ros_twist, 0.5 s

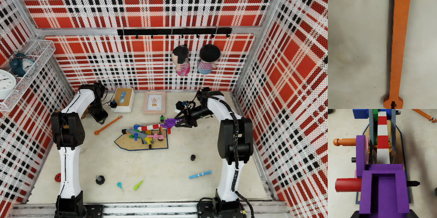R 372 -133 171, -4 83 -56, 100 5 0, 40. L 462 302 64, -3 12 -99, -73 -68 -6, 30. Camera -133 -64 879, 64 0 -77, -1 -100 -1

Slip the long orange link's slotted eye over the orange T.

right_twist: {linear: {x: 0.000, y: 0.000, z: 0.000}, angular: {x: 0.00, y: 0.00, z: 0.00}}
right_gripper: {position: 0.000}
left_twist: {linear: {x: 0.002, y: -0.001, z: -0.001}, angular: {x: 0.01, y: 0.00, z: 0.01}}
left_gripper: {position: 0.029}
